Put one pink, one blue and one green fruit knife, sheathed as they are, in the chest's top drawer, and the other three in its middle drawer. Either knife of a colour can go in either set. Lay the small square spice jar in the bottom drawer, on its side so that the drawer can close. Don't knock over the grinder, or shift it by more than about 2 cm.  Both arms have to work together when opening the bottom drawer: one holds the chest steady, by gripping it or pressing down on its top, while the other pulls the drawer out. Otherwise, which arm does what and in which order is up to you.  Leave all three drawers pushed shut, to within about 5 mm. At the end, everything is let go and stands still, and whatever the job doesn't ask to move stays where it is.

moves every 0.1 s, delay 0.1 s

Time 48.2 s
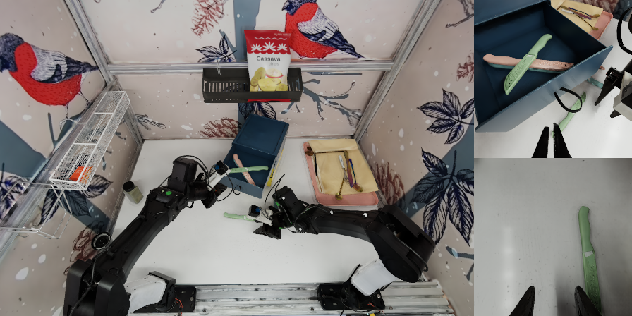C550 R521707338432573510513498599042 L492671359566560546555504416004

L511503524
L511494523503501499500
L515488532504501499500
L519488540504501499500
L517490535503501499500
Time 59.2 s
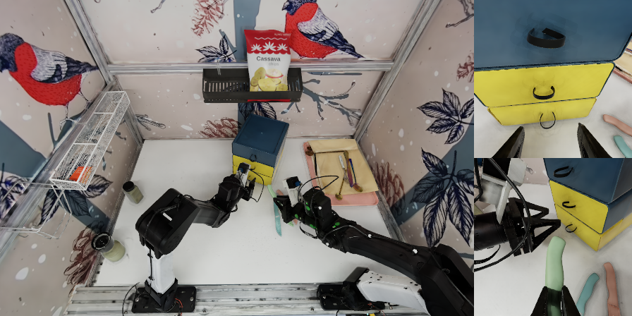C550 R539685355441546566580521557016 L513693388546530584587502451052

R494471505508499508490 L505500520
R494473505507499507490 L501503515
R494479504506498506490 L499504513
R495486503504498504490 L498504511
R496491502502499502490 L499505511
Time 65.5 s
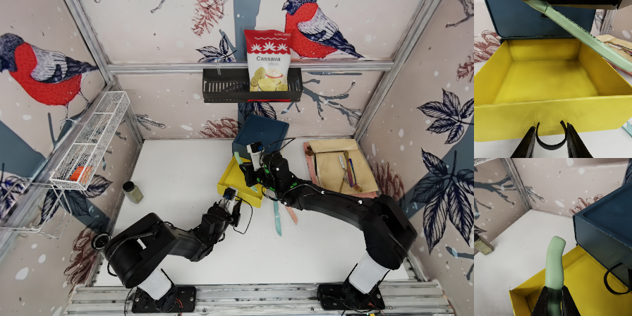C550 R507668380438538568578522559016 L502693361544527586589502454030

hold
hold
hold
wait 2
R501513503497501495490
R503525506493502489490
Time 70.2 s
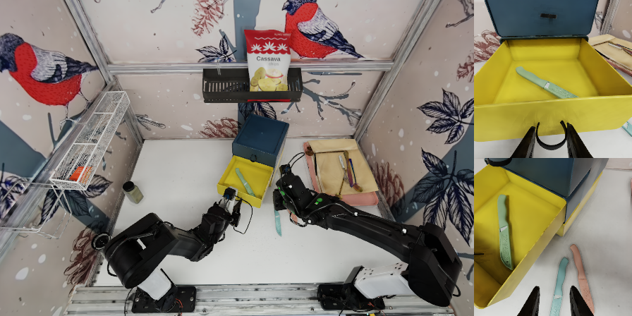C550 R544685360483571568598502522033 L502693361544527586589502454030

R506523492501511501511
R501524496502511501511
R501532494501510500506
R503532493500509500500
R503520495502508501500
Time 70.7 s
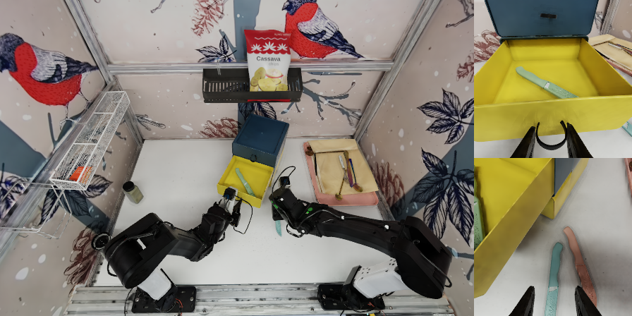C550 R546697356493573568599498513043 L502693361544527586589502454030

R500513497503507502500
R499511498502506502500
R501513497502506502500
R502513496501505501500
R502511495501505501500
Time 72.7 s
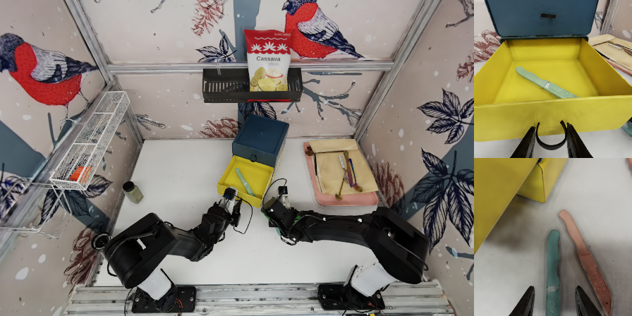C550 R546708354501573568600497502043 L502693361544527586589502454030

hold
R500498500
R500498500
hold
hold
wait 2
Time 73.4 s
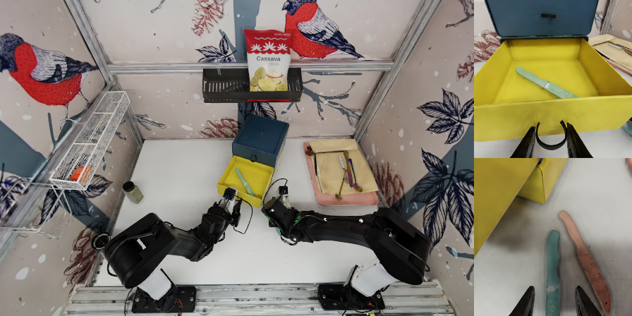C550 R546708354501573569600497502043 L502693361544527586589502454030

R498510511508502499500
R497520521516503499500
R497526521514502499500
R497525516509501499500
R494512514507500502500
R494508513506500502500
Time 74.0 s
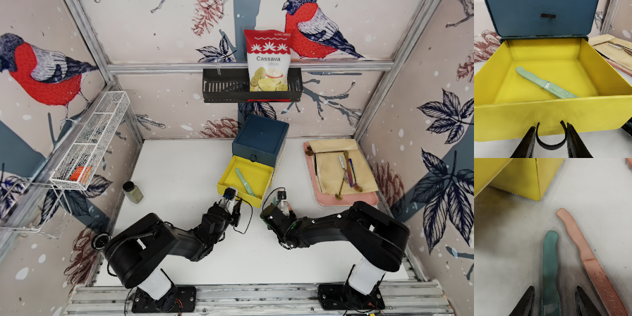C550 R546716358503566575600496500043 L502693361544527586589502454030

R498512508503500500500
R501515505
R502513504
R502511504
R503510503
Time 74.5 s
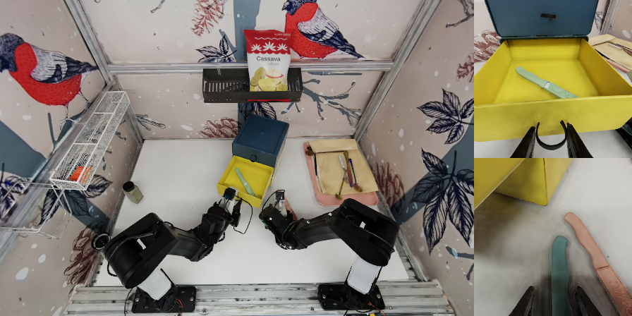C550 R544718359501563578600499500043 L502693361544527586589502454030

R504509503
R504509502
R505509502499501497500
R505509501499501497500
R505509501499501497490
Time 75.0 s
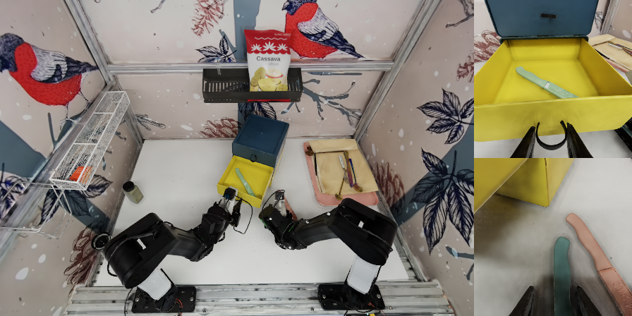C550 R543719360500562578600500500043 L502693361544527586589502454030

R504507501499500497490
R503503501500500498494
R502503500
R502503499
R501503498
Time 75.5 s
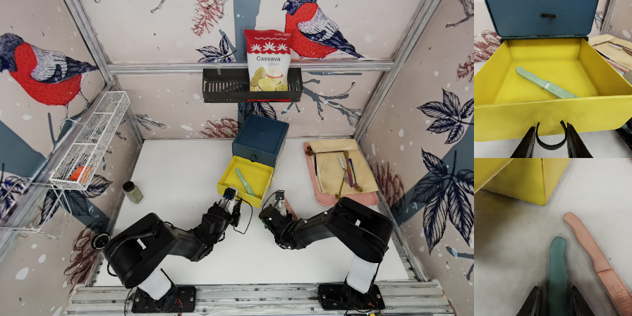C550 R544720361502562579600498499034 L502693361544527586589502454030

R501503498498500499466
R501503498498500499466
R501503498498500499484
R501503498498499499484
R501503498498499499484
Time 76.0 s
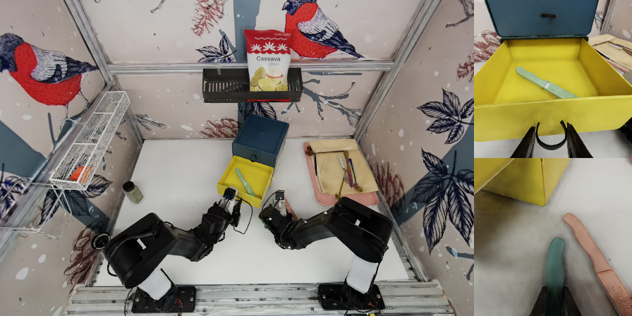C550 R544720361502561579600498499017 L502693361544527586589502454030

R501484499
R502465501
R504443498497496501490
R501422499499494506490
R499413498500492508490
R500415495499491507490
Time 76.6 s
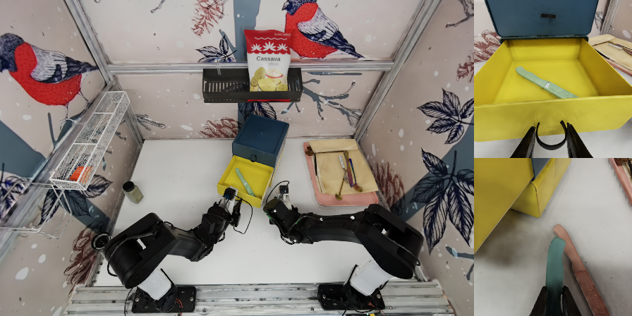C550 R547705360502565576600496501017 L502693361544527586589502454030

R497422492496489505490
R494424491494487505490
R479430496493485506490
R466434501492482507490
R456456506492483507490
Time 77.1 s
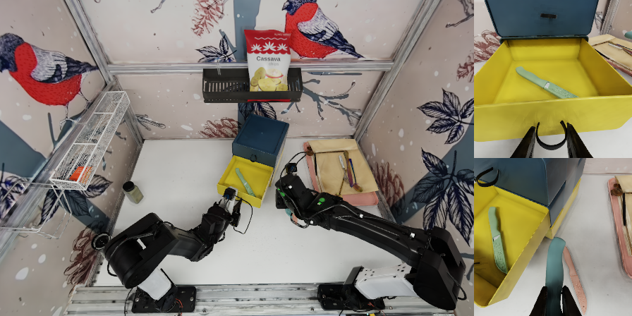C550 R545676360489568572599503513017 L502693361544527586589502454030

R452477509491484506490
R452493510491485505490
R463493506494488505490
R463488512497490508490
R463484516499491509490
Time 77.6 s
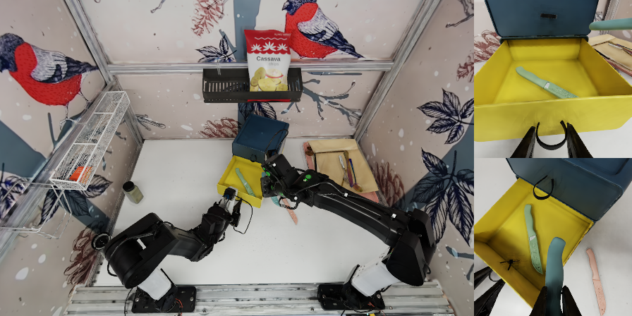C550 R531673363478578559596506527017 L502693361544527586589502454030

R461485521500491509490
R464487519501492509490
R472485514502493508490
R476482513502494509490
R479480514503495509490
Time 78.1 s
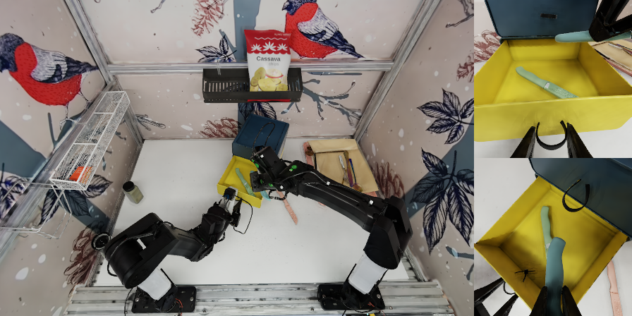C550 R521675368473581551594510533017 L502693361544527586589502454030

R480480515503495508490
R482481514504496508490
R482481513504496507490
R484481510504496507490
R484480512504496507490
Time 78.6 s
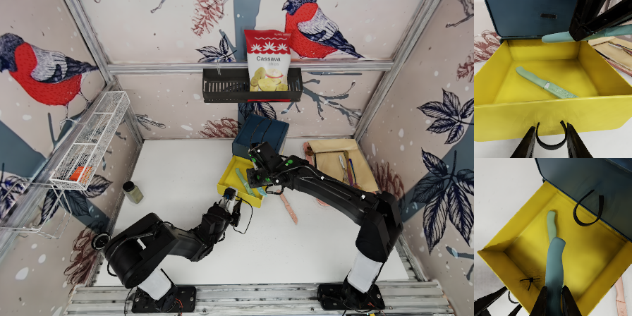C550 R518676371470582549592513536017 L502693361544527586589502454030

R484480512504497508490
R485481512504497507490
R487481509505497507490
R488481507505498507490
R489480506505498507490
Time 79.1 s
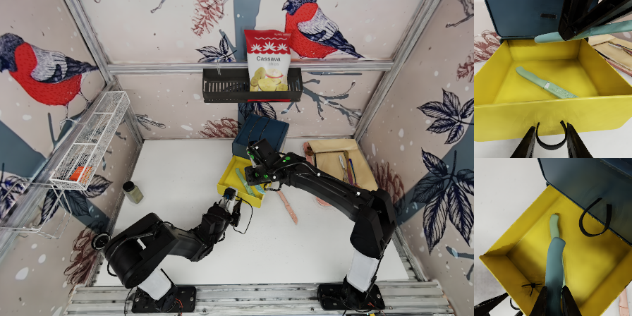C550 R516676373469583547592514537017 L502693361544527586589502454030

R489480506505498507490
R489480506505498507490
R490480507505499507490
R492483506505499506490
R495487504504500504490
R498492502503500502490
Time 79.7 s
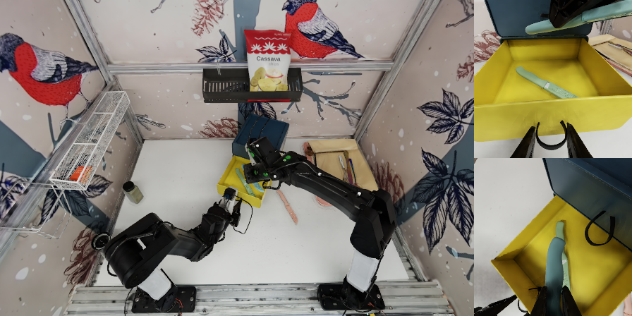C550 R514673375464580549591517539017 L502693361544527586589502454030

R500494500
R500495500
R501496499
R501496498
R501496498
R501497499
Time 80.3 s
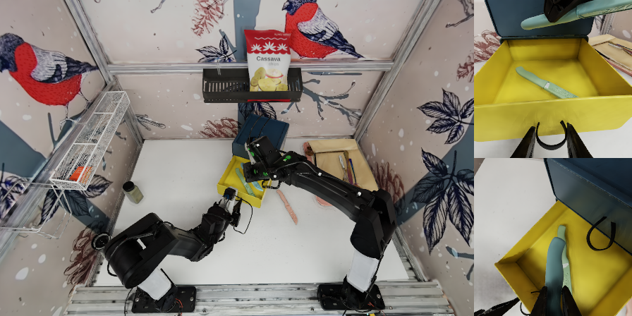C550 R513672375463578550590518539017 L502693361544527586589502454030

R501499499
hold
R501502500
R501502500
R501502500
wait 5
R499515506501499497490
R498528512503497495490
R496540518504496494490
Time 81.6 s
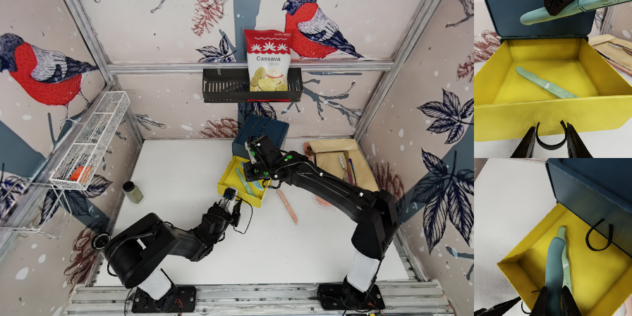C550 R513671375463577551590517540017 L502693361544527586589502454030

R495552522504496492490
R494558525504496491490
R494559526505496491490
R495548521505496493490
R496537518504497495490
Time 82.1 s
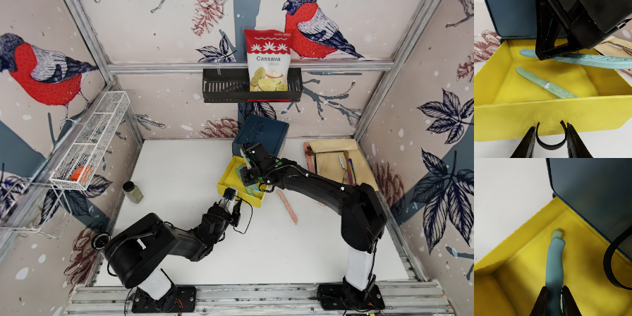C550 R511686382466578553589507546017 L502693361544527586589502454030

R497526514503498497490
R498521511502499498490
R499520507
R501521504
R501522502498501497517
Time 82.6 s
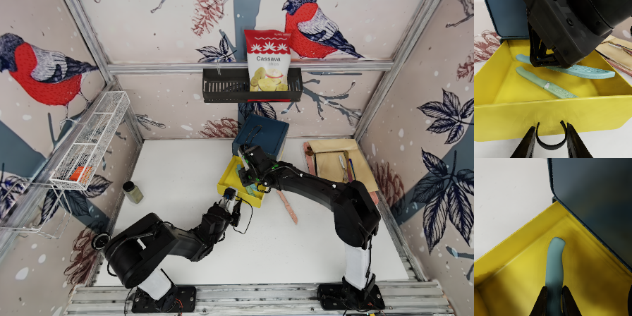C550 R510689386465575556587504549017 L502693361544527586589502454030

R502523502498501497517
R502523501498501497514
R502524501497500497500
R503522499497500497500
R502514499498500498500
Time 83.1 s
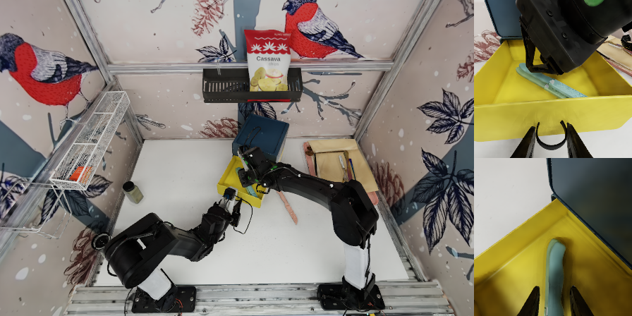C550 R510692386466576556587503548033 L502693361544527586589502454030

R503489493497502501500
R503468487497503505500
R505452480496505507500
R506435475496505509500
R515432476499504509500
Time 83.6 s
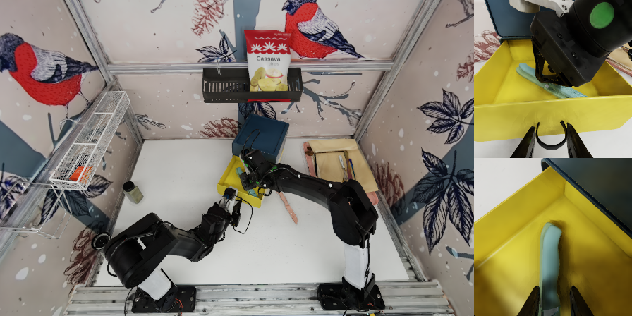C550 R513693383470580552589504546033 L502693361544527586589502454030

R523440475501503507500
R532456472501501504500
R527477476
R532490479499500500500
R535495481
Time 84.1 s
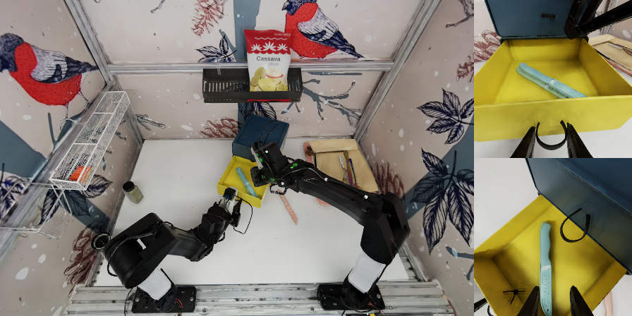C550 R522677376468577556590507543033 L502693361544527586589502454030

R542495479501499500500
R529486485503499502500
R525487488505498503500
R524496489506498503500
R531507486504498502500
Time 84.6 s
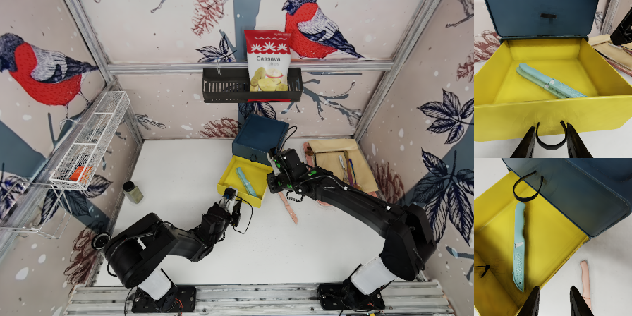C550 R537680371472578556591504540033 L502693361544527586589502454030

R524501490504498502500
R517502495506498503500
R513507496507497503500
R516518494507497502500
R512511497506498502500
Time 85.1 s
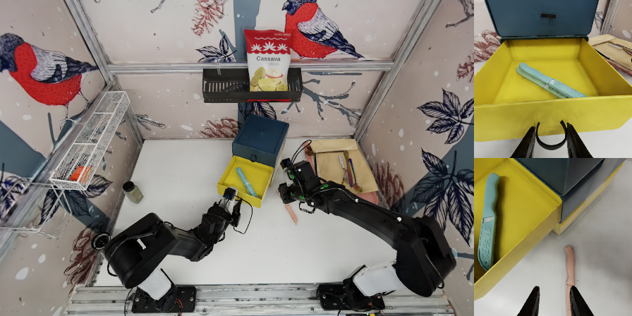C550 R549690367475578557592501539033 L502693361544527586589502454030

R507510501507498503510
R503507504508498504510
R505512503508498504506
R504511503507498503500
R500504505506498504500
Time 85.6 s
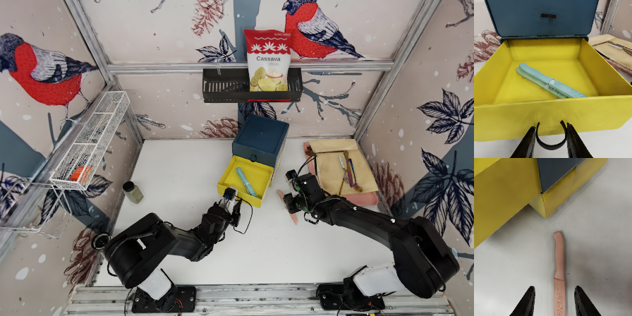C550 R556702365477578559592498539042 L502693361544527586589502454030

R497501506506498504500
R497503505505498503500
R498505502503498502500
R499505501502498502500
R499503502502498502500
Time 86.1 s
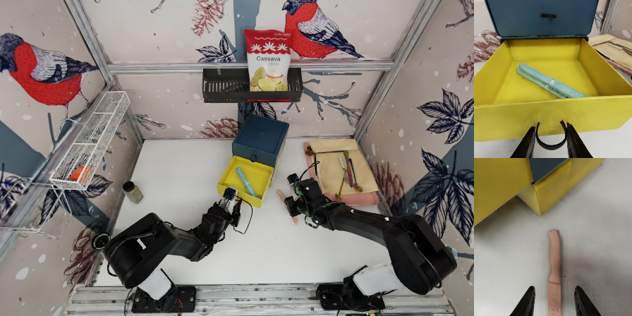C550 R557706366477575562592497539042 L502693361544527586589502454030

R498501501502498502500
R497502500502498502500
R497503500502498502500
R498502500501499502500
R497500500
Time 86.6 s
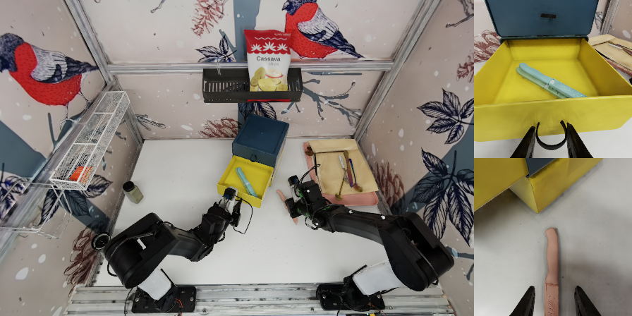C550 R558708366477574563592496539042 L502693361544527586589502454030

R497497501501499503500
R497496501501499502500
R497497500
R496497499
R497497499
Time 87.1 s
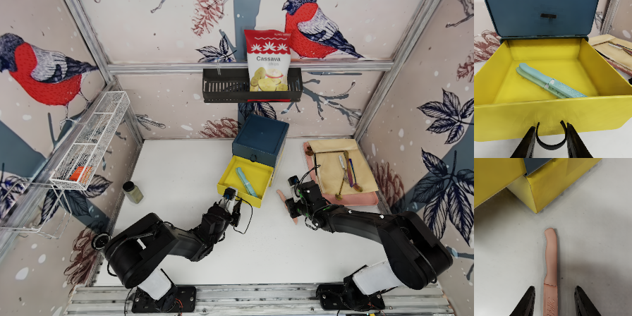C550 R558709367477574563592496539042 L502693361544527586589502454030

R497497499
R497497500
R498497500
R499498500
R500497500
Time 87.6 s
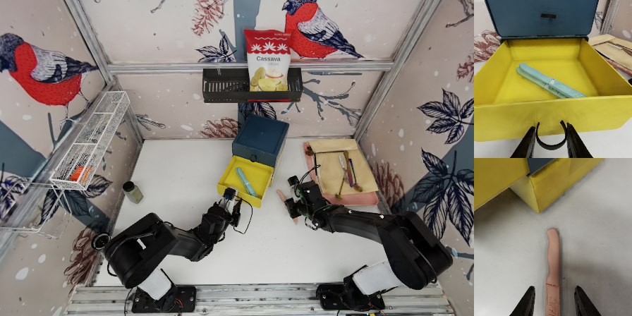C550 R558709366475574563592497540042 L502693361544527586589502454030

R500498500
R500498501
R500498500
R500498500
hold
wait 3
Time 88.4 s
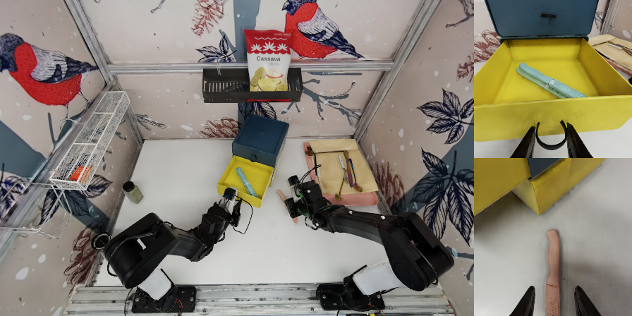C550 R558708367475573563592497540042 L502693361544527586589502454030

R497511510
R493521520500499500500
R492526520
R493523517
R494511515504499502500
R494507514504499502500
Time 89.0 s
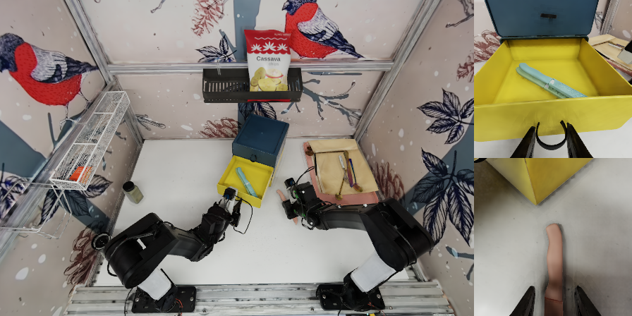C550 R556717369476576561592497540042 L502693361544527586589502454030

R496509510503500501500
R498511507
R498510506
R499510504
R500509502
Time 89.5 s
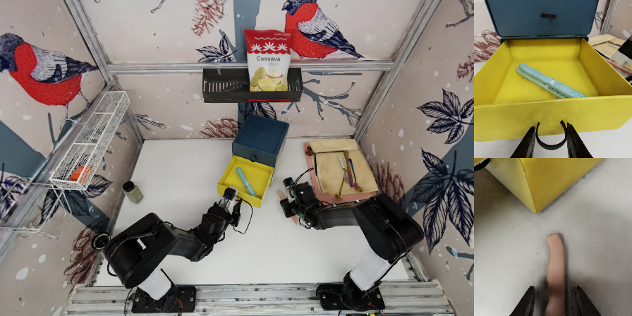C550 R555719372474573563592498540042 L502693361544527586589502454030

R501508501
R501508500
R501508500
R502509499
R502509499498499499491
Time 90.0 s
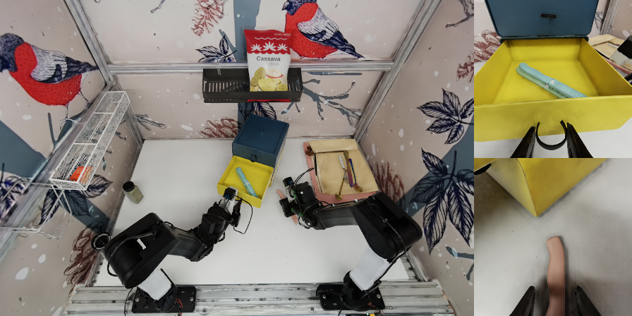C550 R555719373474572564592498540042 L502693361544527586589502454030

R502508499498499499491
R501504499499500499494
R501503499
R501503498
R501503498
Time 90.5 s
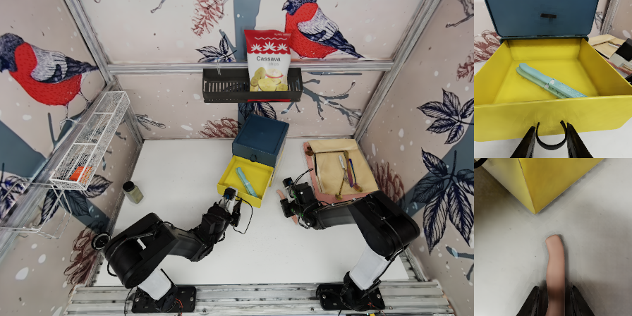C550 R555720373474572564591498540034 L502693361544527586589502454030

R500503498499500499467
R501503498499500499467
R501503498499500499485
R502503498499500499485
R501503498499500499485
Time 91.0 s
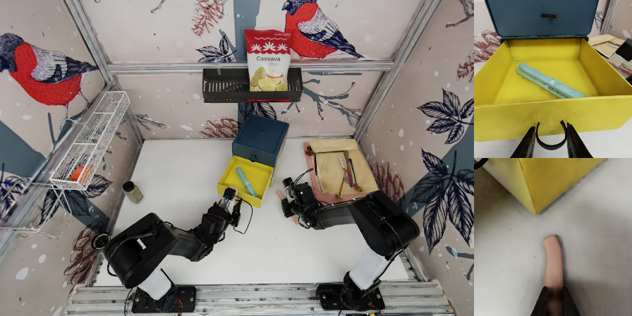C550 R555720373473572564591498540016 L502693361544527586589502454030

R501484499
R501465500
R504443495503498500490
R505421495509496502490
R503410493513494504490
R500412490512492504490
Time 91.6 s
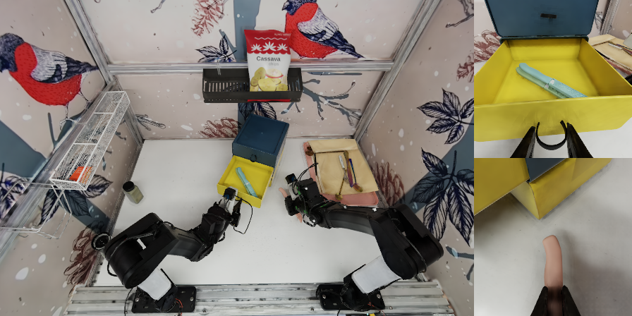C550 R557707370473572564591496542016 L502693361544527586589502454030

R489417488511491504490
R480421487511490504490
R464427491511489504490
R451432495512488504490
R450445503511490503490
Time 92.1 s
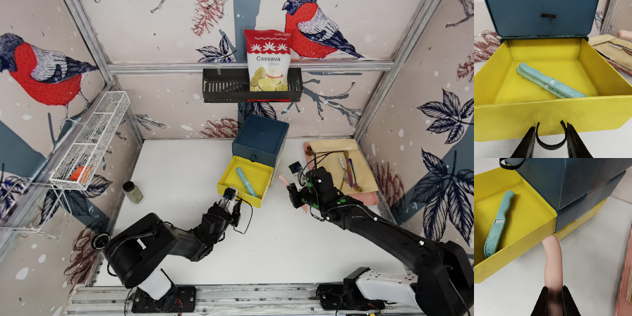C550 R550679366463563569585493552016 L502693361544527586589502454030

R455457510510493503490
R459467514509495503490
R471472512508497503490
R468470515510497505490
R464468520511497506490
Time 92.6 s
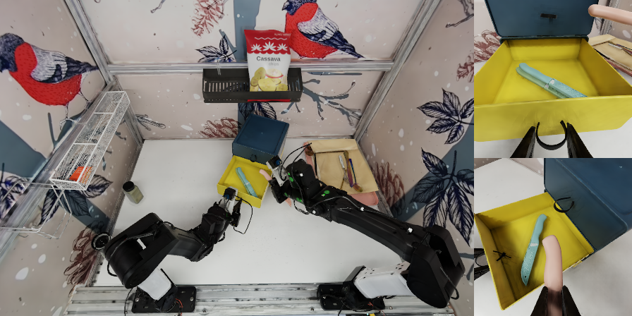C550 R534673367457561567579490561016 L502693361544527586589502454030

R455468525512495507490
R462467521512496507490
R464469522512496508490
R465470522512497508490
R463472525512497508490
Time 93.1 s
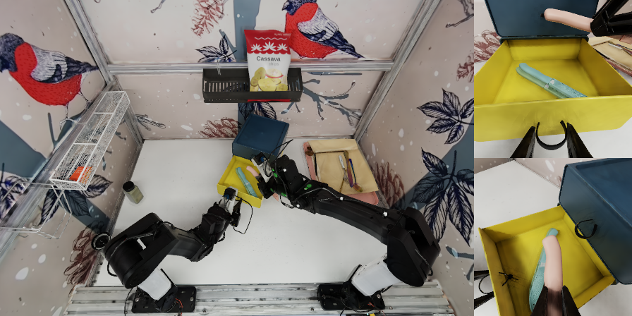C550 R522674373454559566575487565016 L502693361544527586589502454030

R465473522512497508490
R472471517511497508490
R477469516511498509490
R479468515510498509490
R479469514510498509490
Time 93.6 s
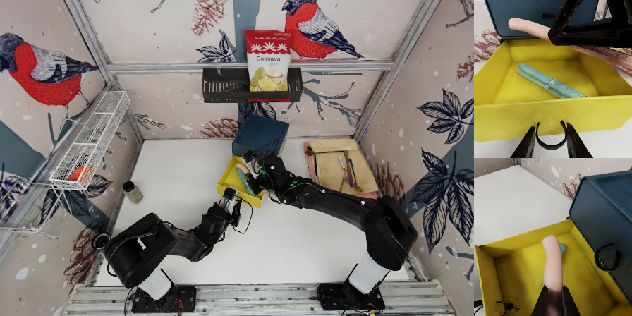C550 R513677378451557566573485566016 L502693361544527586589502454030

R480471512509498508490
R481471510509498508490
R483470509509498508490
R483470509509498508490
R483470510508498508490
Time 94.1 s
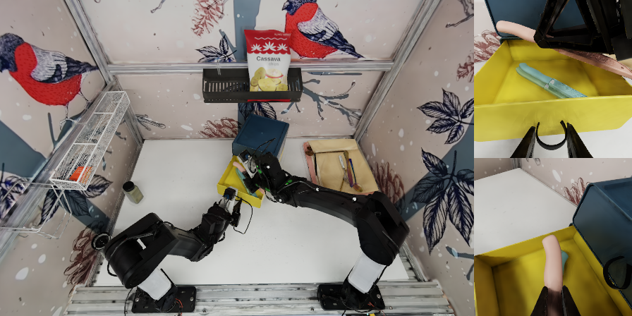C550 R510678380450555567572484567016 L502693361544527586589502454030

R483470509508498508490
R485469507508498508490
R487469505508499508490
R488469505507499508490
R488469505507499508490
